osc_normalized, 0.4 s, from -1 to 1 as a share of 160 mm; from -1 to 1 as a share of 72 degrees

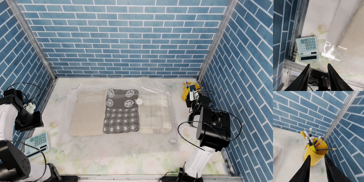R 478 -435 150, 98 -11 -17, -4 -93 37, 35. L 228 424 172, 15 6 -99, 36 -93 0, 43. Camera -143 -75 885, 65 -1 -76, 0 -100 1

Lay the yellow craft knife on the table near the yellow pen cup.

[0.138, 0.008, -0.014, -0.042, 0.018, 0.034, 0.43, -0.002, -0.001, 0.000, 0.000, 0.000, 0.000, 0.03]
